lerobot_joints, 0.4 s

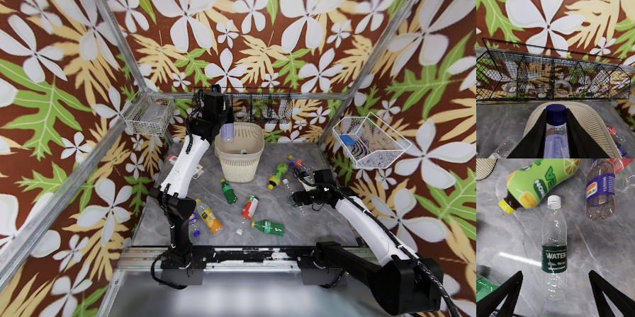R joints 3 66 47 -47 -6 -12, 257 -270 108, 38 10 -92, 27 -96 0, 95. L joints -23 115 137 -41 -12 -16, 530 117 426, 93 -17 -32, -12 -97 19, 29. Camera -48 64 797, 63 0 -78, 0 -100 0
{"right_j1.pos": 2.9, "right_j2.pos": 66.0, "right_j3.pos": 46.7, "right_j4.pos": -47.2, "right_j5.pos": -5.6, "right_j6.pos": -11.7, "right_grip.pos": 99, "left_j1.pos": -23.4, "left_j2.pos": 114.7, "left_j3.pos": 137.3, "left_j4.pos": -40.8, "left_j5.pos": -11.5, "left_j6.pos": -16.3, "left_grip.pos": 30}

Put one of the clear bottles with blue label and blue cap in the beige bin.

{"right_j1.pos": 2.9, "right_j2.pos": 66.0, "right_j3.pos": 46.6, "right_j4.pos": -47.2, "right_j5.pos": -5.9, "right_j6.pos": -11.9, "right_grip.pos": 100, "left_j1.pos": -25.7, "left_j2.pos": 121.2, "left_j3.pos": 139.6, "left_j4.pos": -43.3, "left_j5.pos": -15.8, "left_j6.pos": -12.5, "left_grip.pos": 0}
